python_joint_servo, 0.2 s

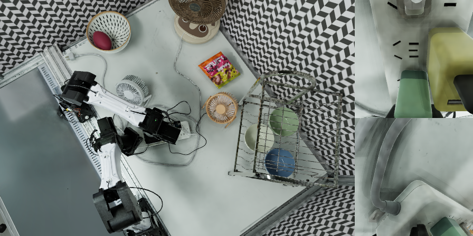R joints 78 106 66 -47 30 -38, 146 3 43, 48 -6 -87, 79 45 41, 0. L joints -56 120 93 -70 3 -35, 202 -7 70, -11 4 -99, -34 -94 0, 26. Camera 214 -183 1089, 11 17 -98, 84 -54 0
right.servo_j([1.369, 1.846, 1.149, -0.816, 0.520, -0.660])
right.gripper.move(0.000)
left.servo_j([-0.972, 2.088, 1.628, -1.215, 0.054, -0.617])
left.gripper.move(0.026)

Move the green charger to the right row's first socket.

right.servo_j([1.366, 1.863, 1.127, -0.818, 0.471, -0.661])
left.servo_j([-0.905, 2.008, 1.508, -1.108, 0.176, -0.542])
left.gripper.move(0.015)
